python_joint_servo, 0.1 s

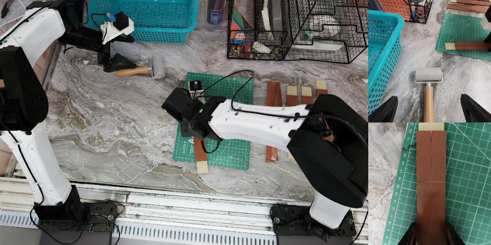R joints 54 111 66 -28 16 45, 268 -12 18, 38 5 -93, 10 -99 -1, 33. L joints 2 126 101 -56 51 79, 452 183 117, 11 -77 -62, -99 -14 0, 86. Camera -1 -3 721, 36 4 -93, 2 -100 -4
right.servo_j([0.948, 1.940, 1.152, -0.497, 0.286, 0.790])
right.gripper.move(0.033)
left.servo_j([0.028, 2.191, 1.763, -0.980, 0.897, 1.377])
left.gripper.move(0.086)

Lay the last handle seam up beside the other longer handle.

right.servo_j([0.950, 1.904, 1.190, -0.604, 0.285, 0.792])
right.gripper.move(0.000)
left.servo_j([0.025, 2.196, 1.759, -0.973, 0.898, 1.367])
left.gripper.move(0.087)
